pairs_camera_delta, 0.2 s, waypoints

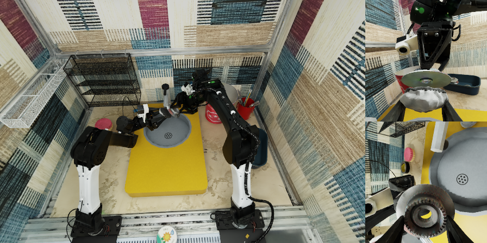R -28 -61 825, -72 31 62, 69 35 63, 54. L -94 -38 840, 93 -37 -7, 29 82 -49, 46. Camera 853, -2 -64 -77

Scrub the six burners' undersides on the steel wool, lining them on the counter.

R: position x=-4 y=-7 z=+1 rotation rx=+1.1 ry=-0.1 rz=+0.7 grip=-26 | L: position x=+0 y=+0 z=+0 rotation rx=+0.1 ry=+0.0 rz=-0.1 grip=-5
